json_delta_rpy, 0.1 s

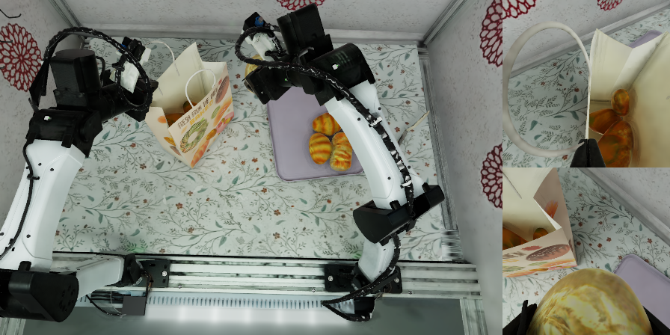R 427 -22 295, 45 46 -76, 72 -69 1, 77. L 402 222 275, 69 -41 -60, -52 -85 -2, 2. Camera 35 1 874, 29 0 -96, 2 -100 1

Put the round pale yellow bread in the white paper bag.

{"right": {"position": {"x": 2.9, "y": 11.6, "z": 10.1}, "rotation": {"roll": 2.0, "pitch": -2.1, "yaw": 0.7}, "grip": 0.78}, "left": {"grip": 0.00}}
